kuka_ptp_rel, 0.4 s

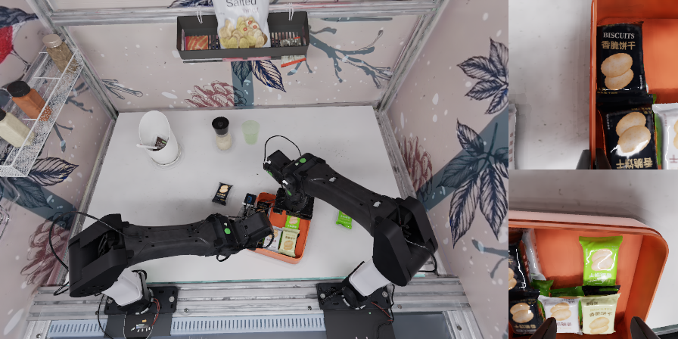R joints 38 91 70 -68 1 53, 217 -138 102, -1 -1 -100, -27 -96 1, 58. L joints -70 96 57 -32 -23 -46, 185 1 58, 46 -15 -88, -32 -95 -1, 4. Camera -91 -34 866, 52 1 -85, -2 -100 -2

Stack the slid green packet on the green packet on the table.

R: PTP_REL {A1 0.00, A2 0.04, A3 0.01, A4 0.06, A5 0.00, A6 -0.02}
R: GRIP(58.5)
L: GRIP(2.5)
